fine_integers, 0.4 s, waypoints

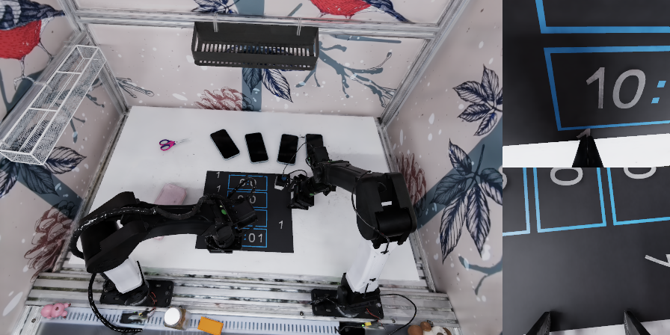R 331 -153 16, 4 49 -87, 100 -9 0, 63. L 139 53 16, -4 -8 -100, 3 -100 8, 0. Camera -113 -13 872, 55 1 -83, 5 -100 2
33117,-15289,1584,-20271,-18511,-5301,6327,13903,5289,1636,30647,402,-600,0

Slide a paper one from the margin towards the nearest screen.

31565,-16363,-816,-20790,-18662,-4139,6380,14472,1712,1836,30083,288,-324,0
